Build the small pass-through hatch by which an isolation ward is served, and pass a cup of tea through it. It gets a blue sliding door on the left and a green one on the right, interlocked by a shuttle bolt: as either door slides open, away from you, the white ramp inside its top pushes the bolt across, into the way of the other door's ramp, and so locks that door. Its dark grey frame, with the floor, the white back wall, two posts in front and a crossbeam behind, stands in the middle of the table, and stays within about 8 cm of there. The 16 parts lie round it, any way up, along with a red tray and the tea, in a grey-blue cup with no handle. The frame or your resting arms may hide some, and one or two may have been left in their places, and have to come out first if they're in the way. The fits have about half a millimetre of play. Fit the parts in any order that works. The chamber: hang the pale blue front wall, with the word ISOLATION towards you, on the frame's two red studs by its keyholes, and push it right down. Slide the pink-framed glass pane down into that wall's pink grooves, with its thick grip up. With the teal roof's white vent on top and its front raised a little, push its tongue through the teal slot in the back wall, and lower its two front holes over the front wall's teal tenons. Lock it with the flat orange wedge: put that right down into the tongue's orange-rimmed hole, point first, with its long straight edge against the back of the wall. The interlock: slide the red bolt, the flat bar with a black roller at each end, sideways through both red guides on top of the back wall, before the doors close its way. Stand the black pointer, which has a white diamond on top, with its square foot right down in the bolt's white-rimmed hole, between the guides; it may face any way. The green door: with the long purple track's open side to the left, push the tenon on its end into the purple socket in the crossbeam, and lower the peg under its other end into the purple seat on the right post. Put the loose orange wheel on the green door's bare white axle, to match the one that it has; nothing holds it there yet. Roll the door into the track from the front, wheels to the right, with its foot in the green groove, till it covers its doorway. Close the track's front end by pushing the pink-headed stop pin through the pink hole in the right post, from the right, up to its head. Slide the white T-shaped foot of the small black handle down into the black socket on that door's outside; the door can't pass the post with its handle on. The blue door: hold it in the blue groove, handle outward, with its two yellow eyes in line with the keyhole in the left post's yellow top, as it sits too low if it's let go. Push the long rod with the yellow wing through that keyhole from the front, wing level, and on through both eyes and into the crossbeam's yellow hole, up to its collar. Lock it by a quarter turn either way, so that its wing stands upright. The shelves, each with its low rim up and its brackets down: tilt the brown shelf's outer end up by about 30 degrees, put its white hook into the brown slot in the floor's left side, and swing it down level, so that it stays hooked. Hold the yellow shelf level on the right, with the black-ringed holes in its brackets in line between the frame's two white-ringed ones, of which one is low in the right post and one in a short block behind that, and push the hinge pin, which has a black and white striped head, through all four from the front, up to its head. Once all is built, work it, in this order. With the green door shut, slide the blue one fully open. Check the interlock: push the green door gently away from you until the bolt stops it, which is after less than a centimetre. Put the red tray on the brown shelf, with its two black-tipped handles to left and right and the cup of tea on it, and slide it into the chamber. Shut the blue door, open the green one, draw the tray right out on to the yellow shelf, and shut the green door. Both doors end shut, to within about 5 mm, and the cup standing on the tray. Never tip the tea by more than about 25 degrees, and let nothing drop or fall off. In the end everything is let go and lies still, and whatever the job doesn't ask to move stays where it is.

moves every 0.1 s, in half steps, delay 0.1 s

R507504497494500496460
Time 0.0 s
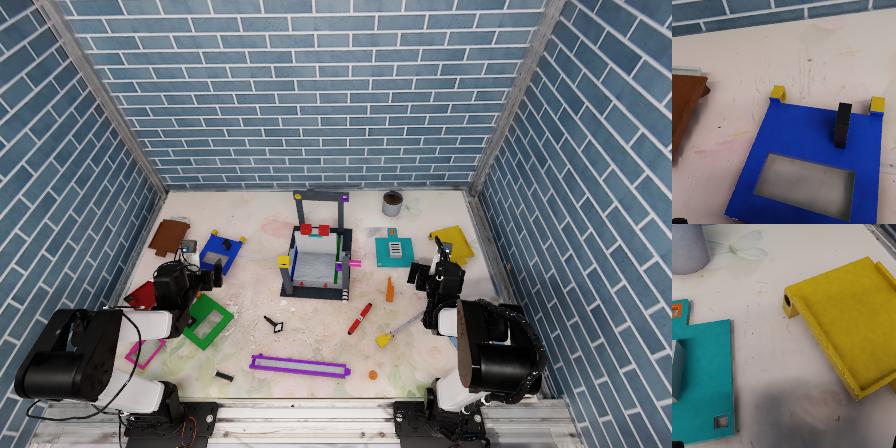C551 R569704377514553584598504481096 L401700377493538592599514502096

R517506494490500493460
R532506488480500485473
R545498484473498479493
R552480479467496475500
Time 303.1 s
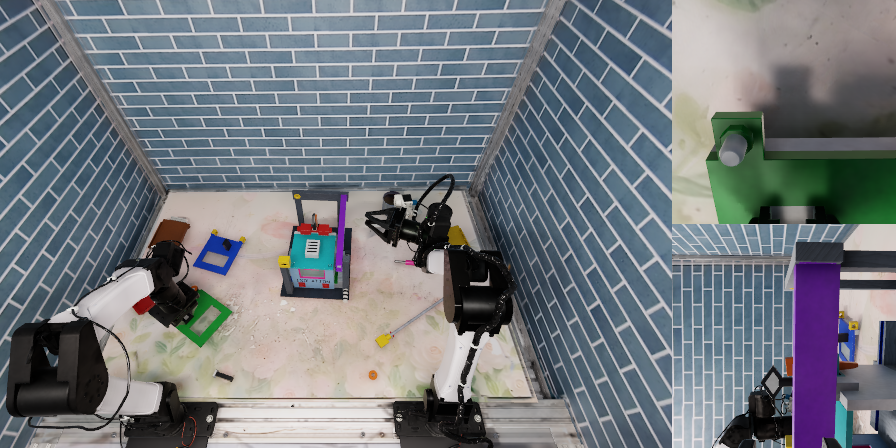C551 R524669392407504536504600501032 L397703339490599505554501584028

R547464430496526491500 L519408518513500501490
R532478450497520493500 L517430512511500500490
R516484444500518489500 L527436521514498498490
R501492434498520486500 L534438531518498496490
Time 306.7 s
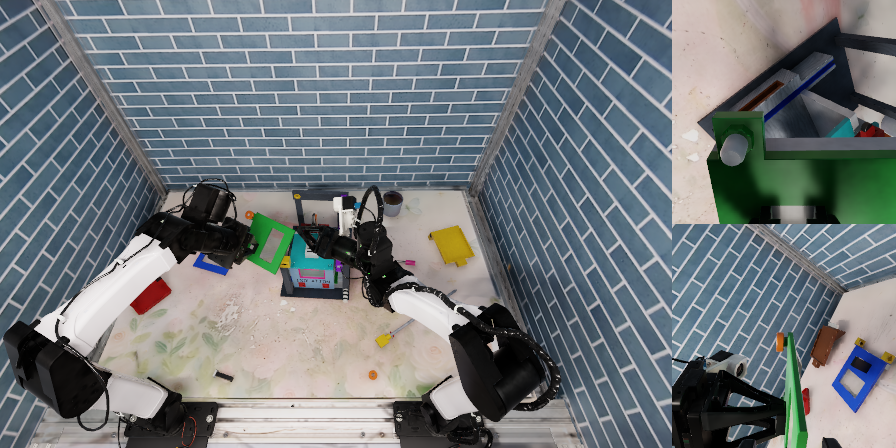C551 R480652369412509547534581548032 L446665365527584546543446573028

R503482501507502501500 L520460520517500490490
R502484499507502501500 L518464516516500493490
R502486499505502502500 L512472512513500494490
R501488497 L505480506507500497490
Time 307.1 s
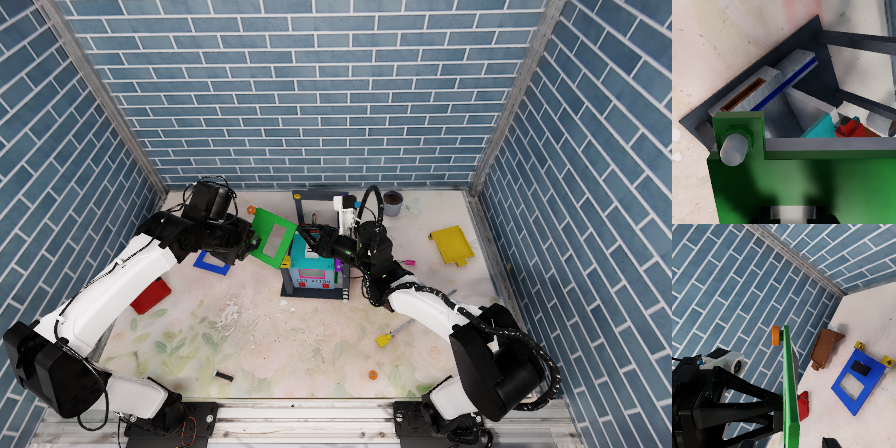C551 R480651370412508548534580549032 L449662367530581551542441569028

R501490497 L499486503
R501492497 L497492499
R501494497 L497496497
R501494497 L497498497
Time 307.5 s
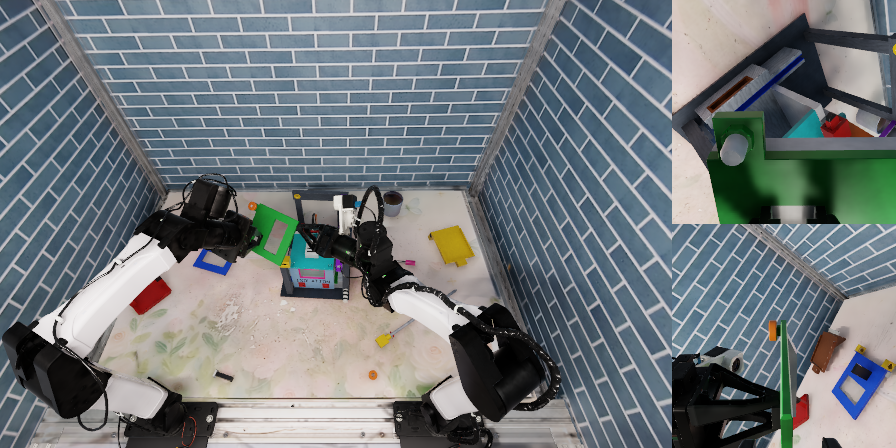C551 R480650370413507548534580550032 L449661368530580552541440568028

R501494497 L497498497
R501496497 L497498497
hold
hold
hold
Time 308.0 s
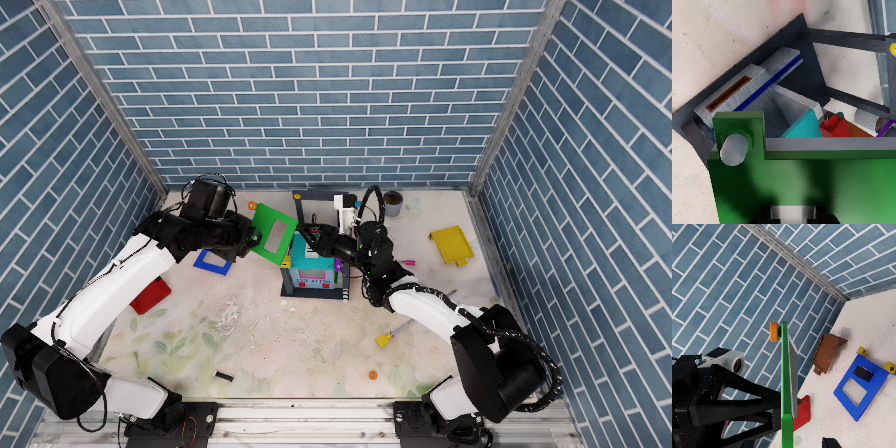C551 R480649369413507548534580550032 L449660367530580552541440568028

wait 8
R488500508
R477500513
R461500524
R454510534
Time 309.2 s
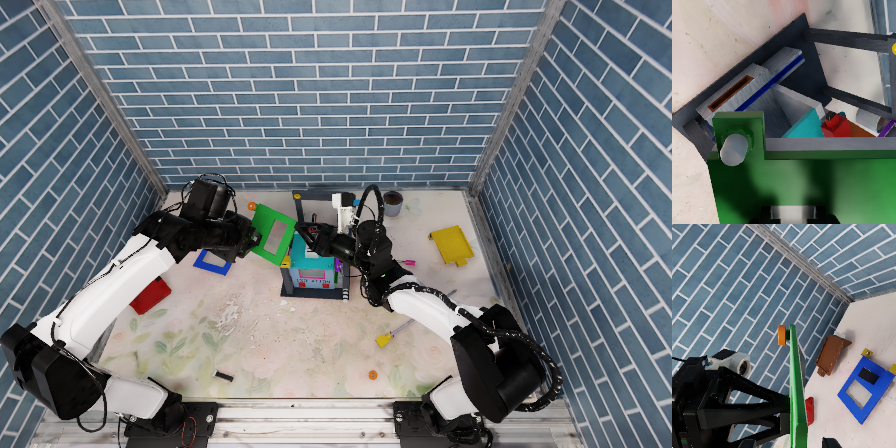C551 R477646370412505547532579552032 L448660367529580553541440569028

R456522538496502495500
R469522527496502495500 L507500497
R470520522 L516500493498508496490
R471518519 L524500489498512495490
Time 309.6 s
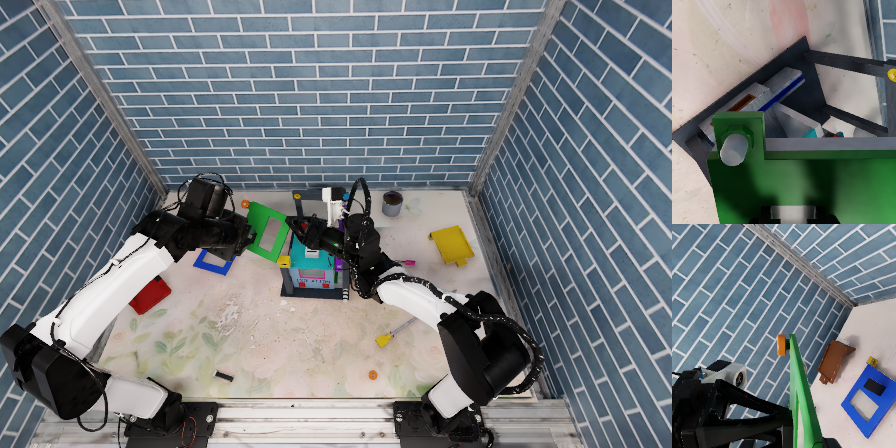C551 R473647373412505548533579551032 L445660369524580555538440570028

R468518521 L524500489498514495490
R467518519 L527500486498514495490
R469520518 L530502484498516495490
R468520517 L533502481497518493490
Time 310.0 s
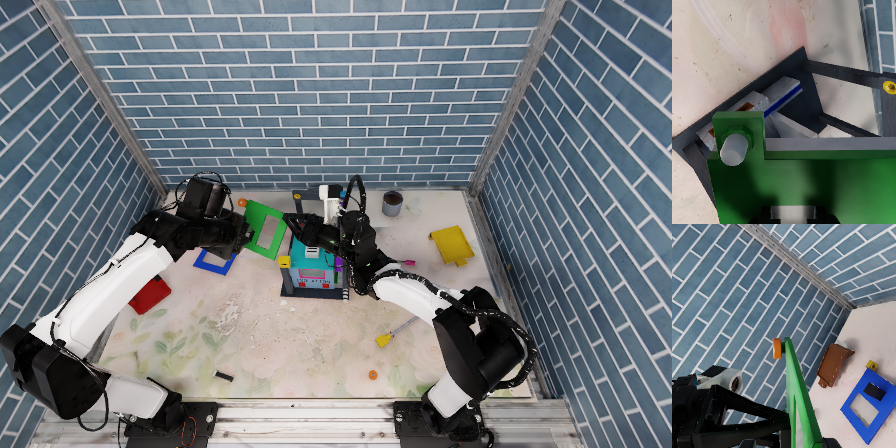C551 R471647376413505549533579551032 L444660370522579557536439571028

R465520516 L535502480495520494490
R465520514 L538504476495522494490
R467522510 L541504475495524494490
R473520508 L545504473494526492490
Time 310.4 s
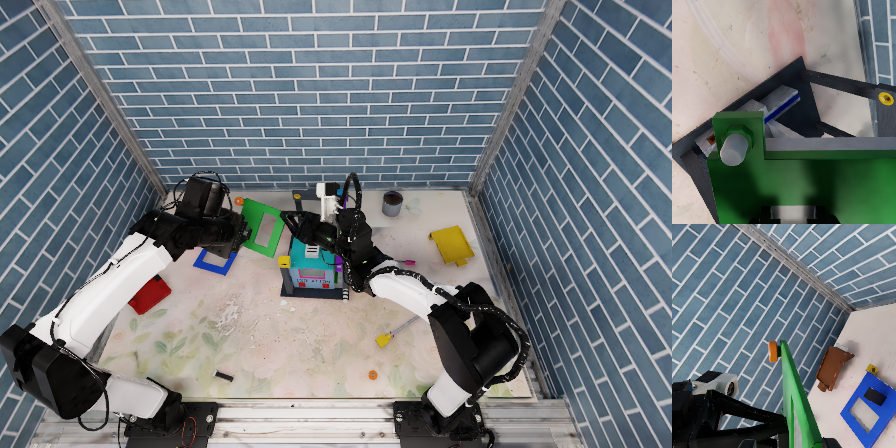C551 R470647377413506549534579550032 L442660371520579558535439571028

R474522505 L547504472494526492490
R474522505 L547504472494526492490
R476520504 L547504472494526492490
R476520504 L547506472494526492490
R476520504 L547506472494526492490
R476522504 L547504472494526492490
R476522504 L547504472494526492490
R476522504 L546504470494526492490
R476522504 L546506470494526492490
R476522504 L546506470494526492490
R476522504 L547506472494526492490
R476522504497496497468 L546506470494526492490
R476522504497496497468 L547504472494526492490
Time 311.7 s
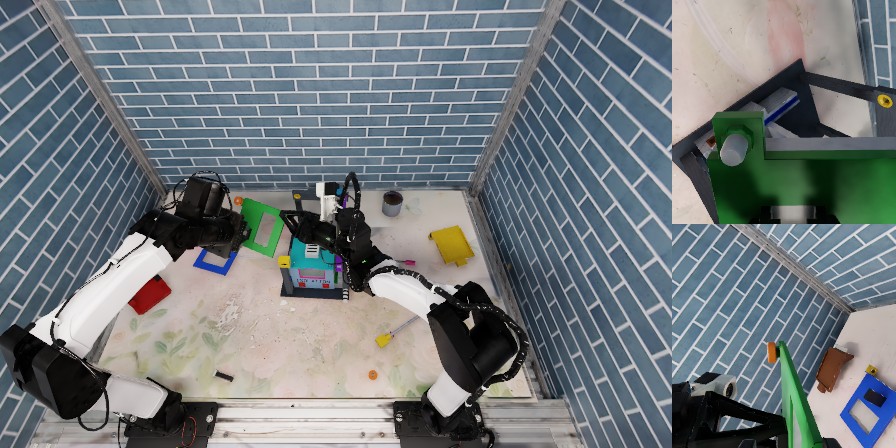C551 R471648379415507552536580548006 L442659371520578559535438571028

R471512498500492500487 L547508472492526493490
R468508492500490500500 L549512473491526491490
R468508492500490500500 L549512473491526491490
R468508492500490500500 L549512473491526491490
R468508492500490500500 L549512473491526491490
R468508492500490500500 L549512473491526491490
R468508492500490500500 L549512473491528491490
R468508492500490500500 L549512473491526491490
R468508492500490500500 L549512473491528491490
R468508492500490500500 L549512473491526491490
R468508492500490500500 L549512473491526491490
R468508492500490500500 L549512473491526491490
R468508492500490500500 L549512473491528491490
R468508492500490500500 L549512473491526491490
R468508492500490500500 L549512473491526491490
R468508492500490500500 L549512473491526491490
R468508492500490500500 L549512473491526491490
R478508486500490500500 L549512473491526491490
R487508477500490500500 L549512473491526491490
R498508470500490500500 L549512473491526491490
R510510465500490500500 L549512473491526491490
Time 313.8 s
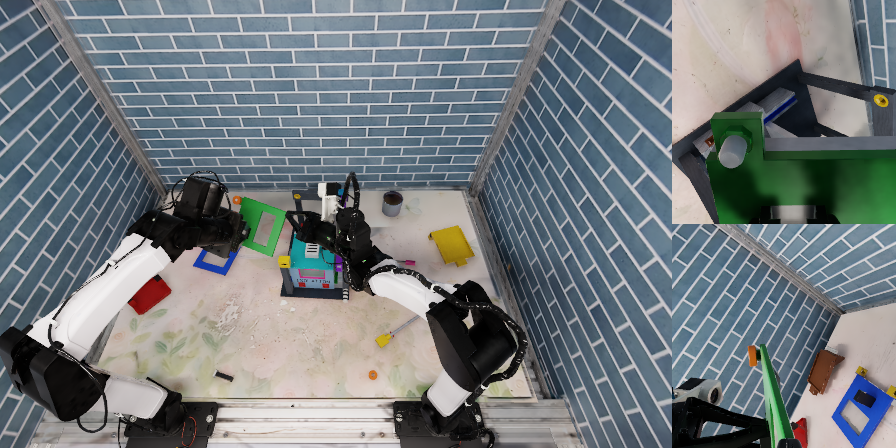C551 R471648378415508552537580548000 L442659371520579558535438571028

R518508461502490499500 L546510475492526493490
R518508463502488499500 L537510481493520494490
R507510473500488500500 L527510486494516496490
R506512475500490500500 L516510491495510498490
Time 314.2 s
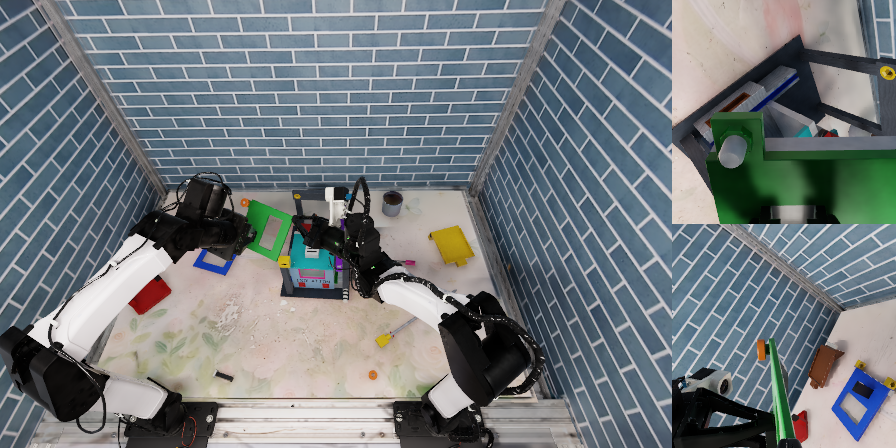C551 R476648374414507551536580549000 L447659368527579555539438568028

R505512478500492500500 L508510494496506500490
R508512479499492498500 L506510495496504500490
R505514482499492498500 L501510497
R506514484499494498536 L496510502
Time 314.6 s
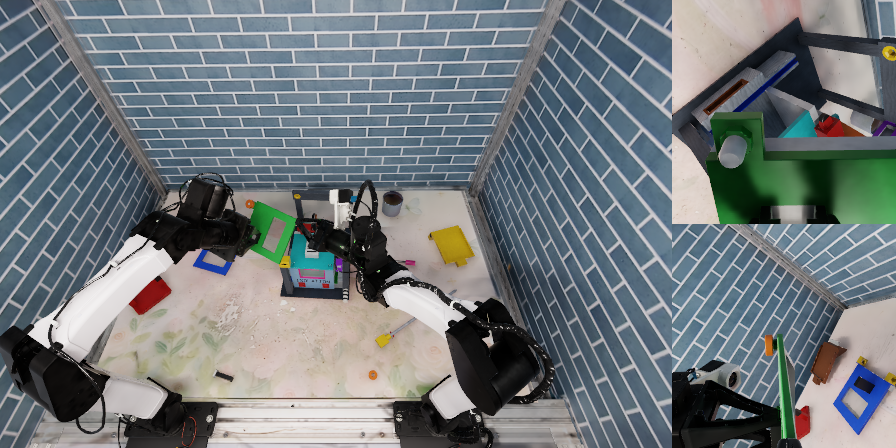C551 R478647372414506550535580550000 L449659367531579553541438567028

R508516483499494498536 L493510503
R510516482499494498523 L491508504499494503490
R512518483 L461504524503478507490
R509516487 L449502532507472510490
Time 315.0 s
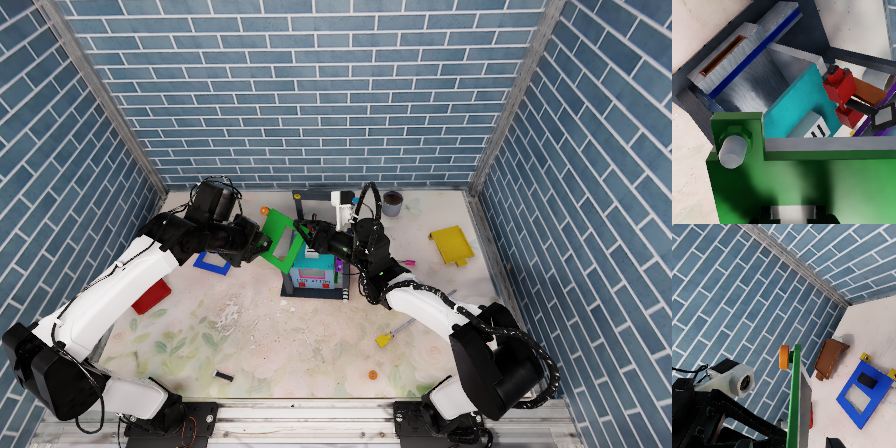C551 R479647370413506548533579551035 L455660363540579546546439564028

R507516492 L450500531507474510490
R505518498 L461500524506478508490
R505520498 L471496519506484508490
R506520499 L482496513505488506490
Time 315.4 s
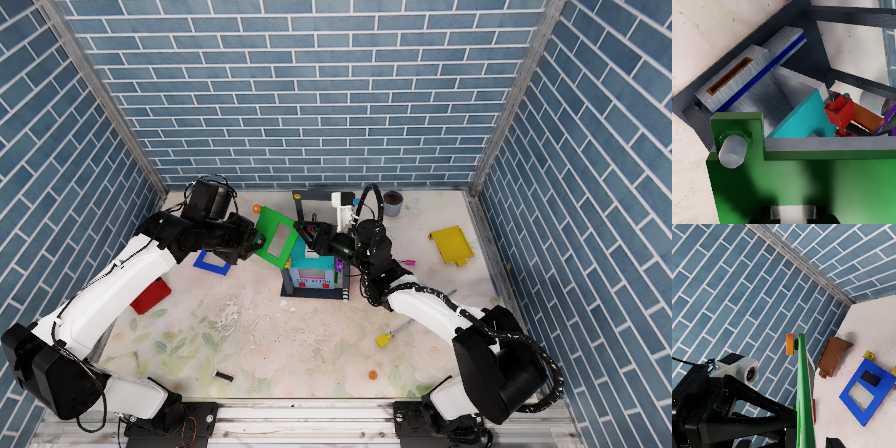C551 R479647369412505548533579551035 L450661366533580550542440568028

R506522499 L489496509504492505490
R504518500 L494494507503496503490
R502510499 L497494503
R500504500 L501494502
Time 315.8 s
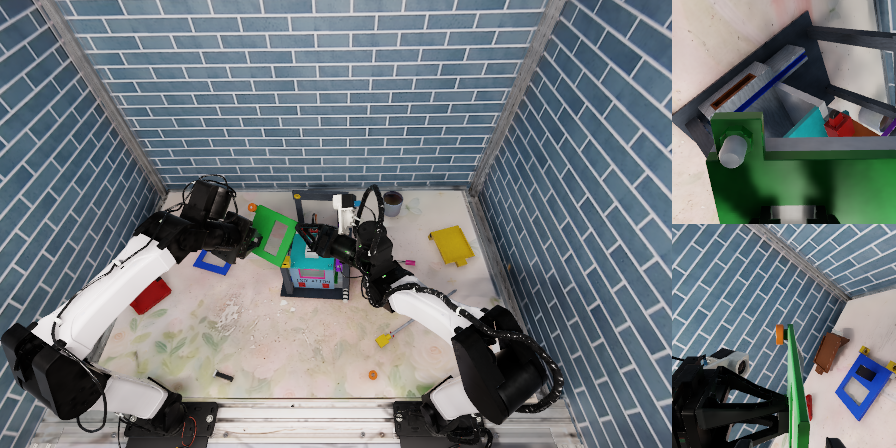C551 R480649369412507547533580551035 L449661367530580551541440569028

L503494501
L503494501
L503494501
L503496501
L503494501
L503496501
L503496501
L503496501
L503496501
R502508504499500503500 L503496501
R503514507498498505500
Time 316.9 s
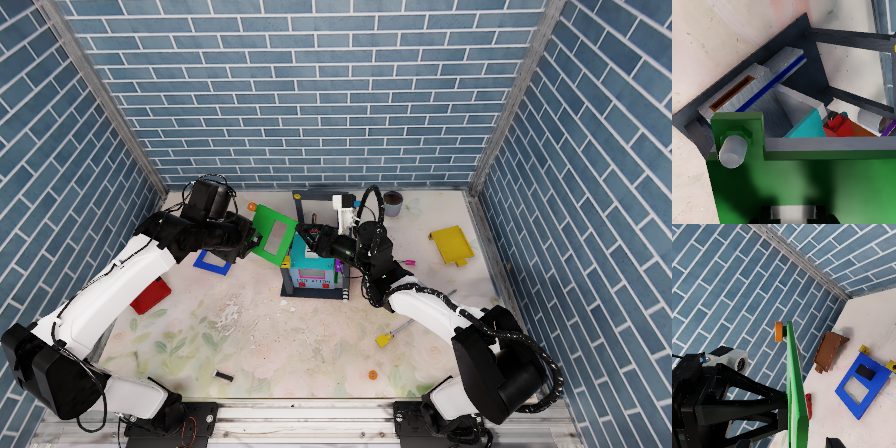C551 R480649369412506547533579551035 L449660367530580552541440568028

R503512507
R499512507497496503500
R485508507496496502500
R474508512495498502500
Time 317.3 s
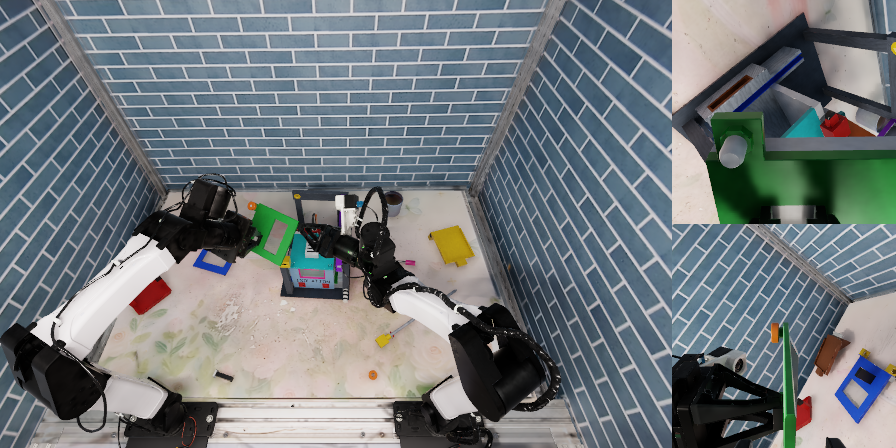C551 R481650370412505547532579552035 L449660367530580552541440568028

R466508517494498501500
R462500522
R458488523
R457486526
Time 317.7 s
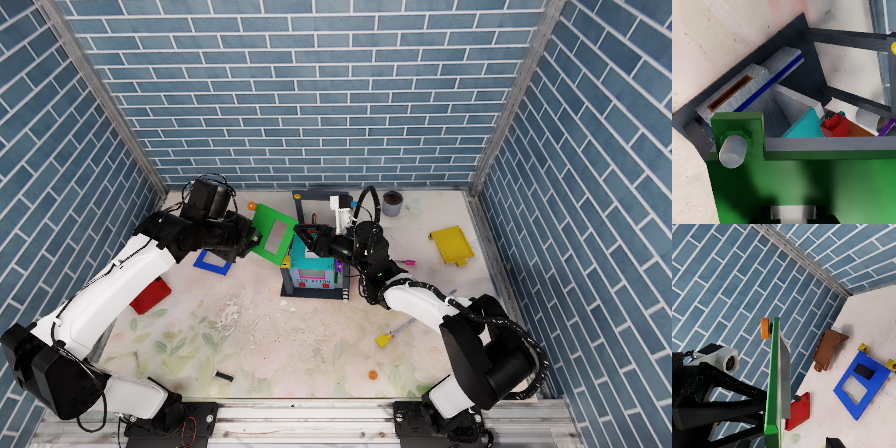C551 R477652372411506545532580551035 L449660367530580552541440568028

R468490521
R470492522
R472494521
R469492523
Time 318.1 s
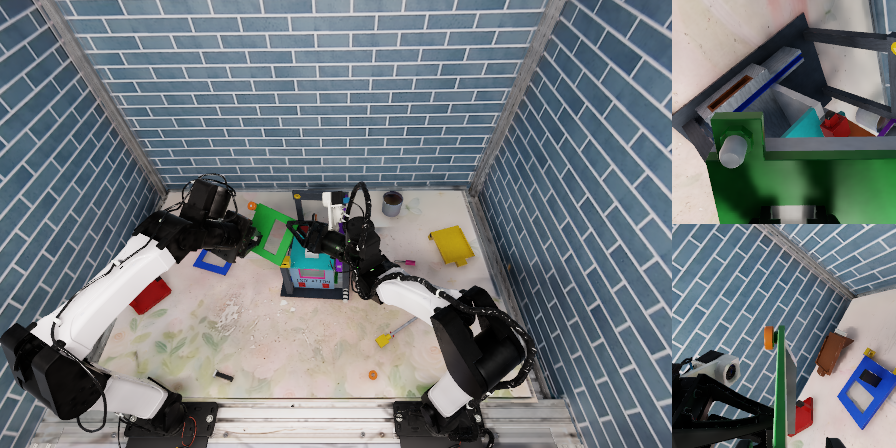C551 R473651374411506545531580552035 L449660367530580552541440568028

R473496519
R474496516
R477496517
R473496519
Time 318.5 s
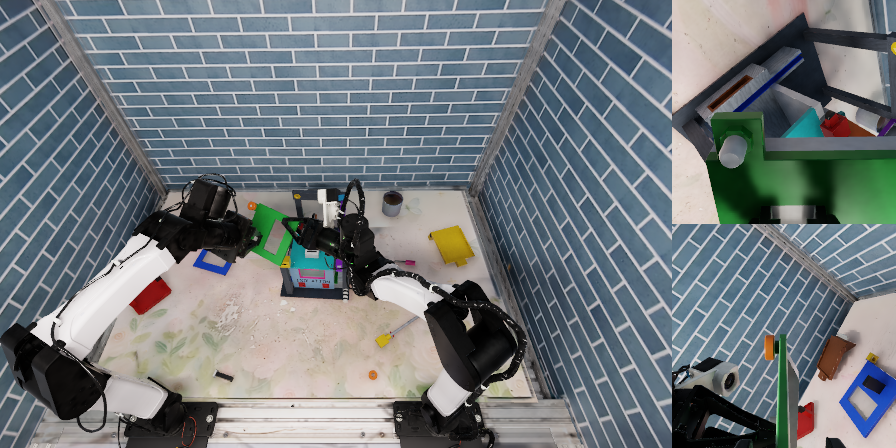C551 R470651375411505545531579552035 L449660367530580552541440568028

R473498519
R478500514
R483502510
R486502508
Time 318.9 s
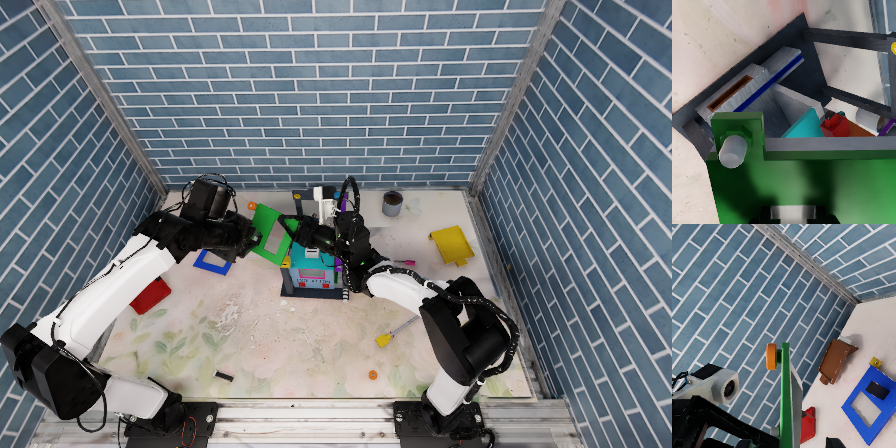C551 R468650377411505545531579552035 L449660367530580552542440568028

R486502508
R486500508
R488500508
R490502507
R495504504
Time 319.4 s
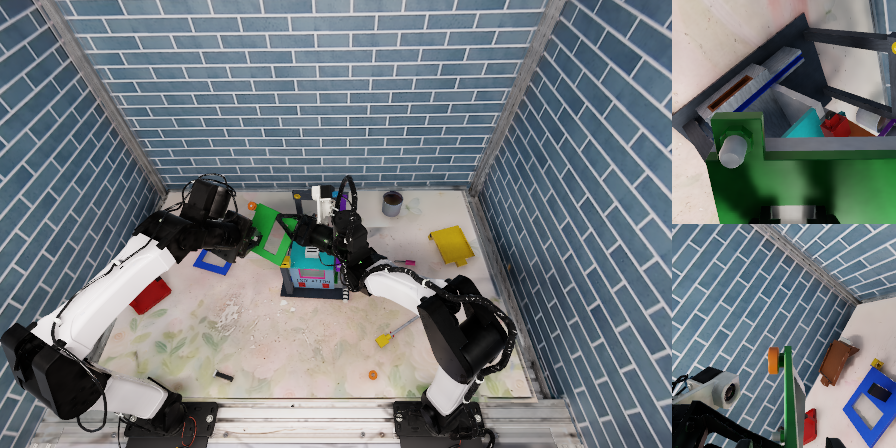C551 R467650377411505546531580552035 L449660367530580552542440568028

R497504503
hold
hold
hold
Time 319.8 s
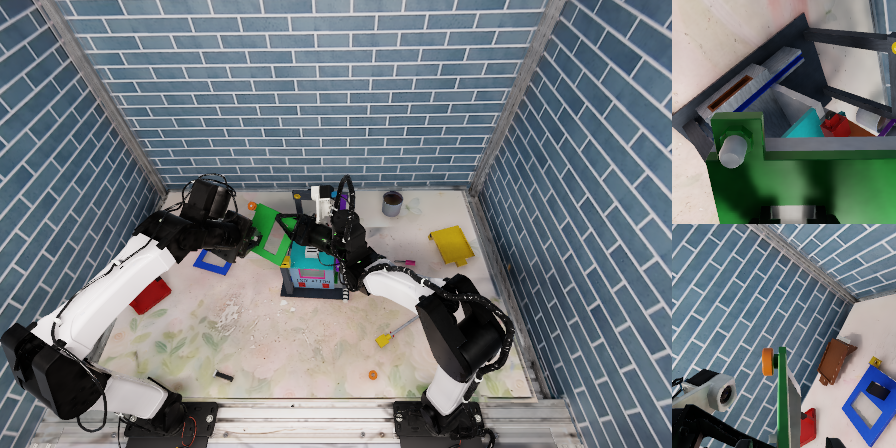C551 R467651378411506546531581550035 L449660367530580552542440568028

hold
R500498500501500502464
R500498500501500502464
R500498500501500502486
R503500501501500502495
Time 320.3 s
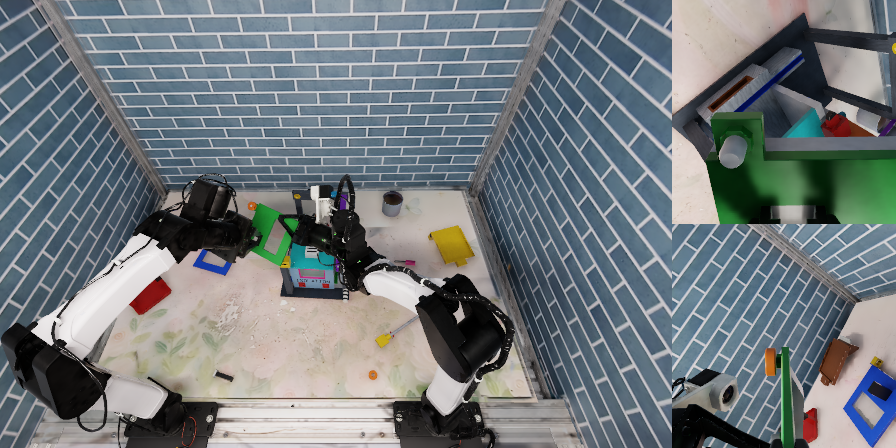C551 R467651378411506546531581550006 L449661367530580552542440568028

R503500501501500502495
R502500499501500502495
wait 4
L501500497500500500514
L501500497500500500514
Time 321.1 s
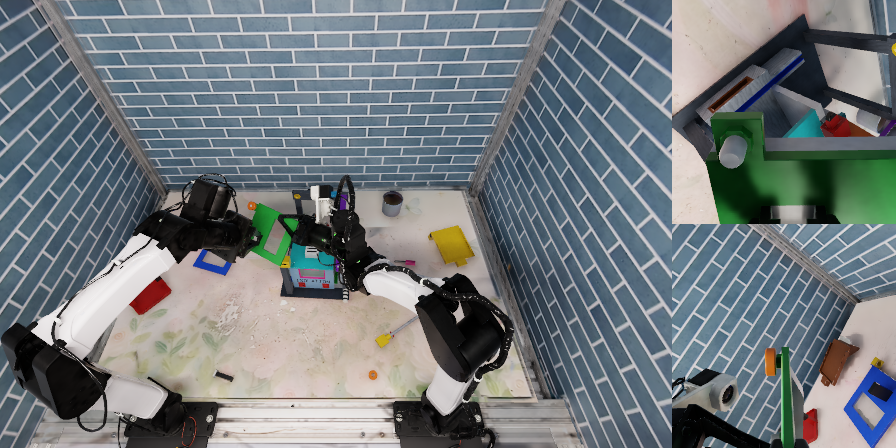C551 R466651378411505546531581551006 L449661367530580552542440568028

L501500497500500500513
L497502497
R500494500 L496504495
R500494500 L496504495
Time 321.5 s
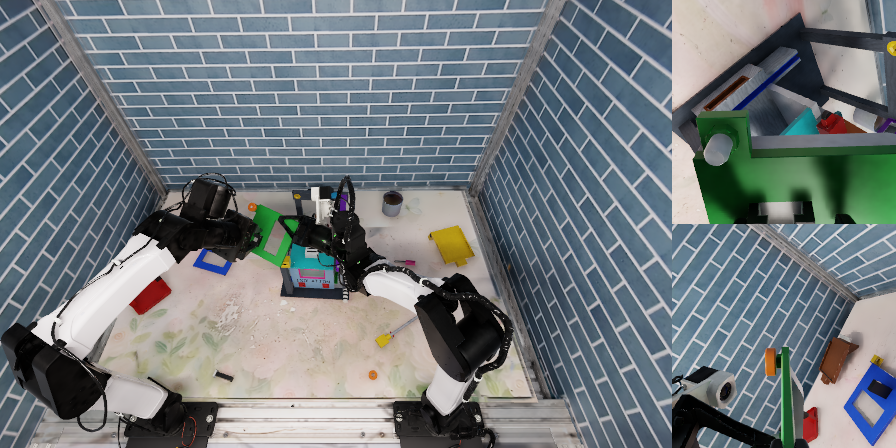C551 R467651378411505546531581550006 L449660368531579553541439568040

R500494500 L489492490
R500496500 L481480482
R500496500 L474458466
L466438454
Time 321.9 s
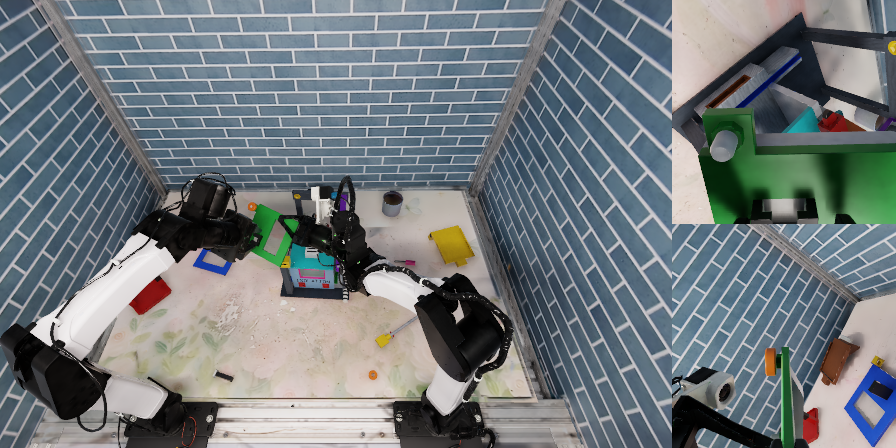C551 R467651378411505546530581550006 L448656366531579553541439568040

R500496500 L470426443512504501500
L480428437521508502500
L490438430530512504500
L498448433535514504500
